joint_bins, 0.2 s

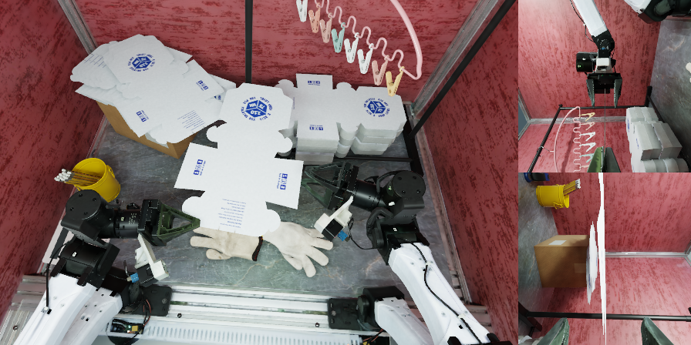R joints 8 54 28 31 -65 -86, 235 -117 291, 30 96 1, -2 0 100, 53. L joints -11 27 23 5 74 90, 117 113 287, 8 -100 0, 2 0 -100, 2. Camera -88 -23 853, 50 2 -86, 6 -100 1

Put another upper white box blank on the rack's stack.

131 131 129 131 131 129 140 129 128 128 128 129 128 0
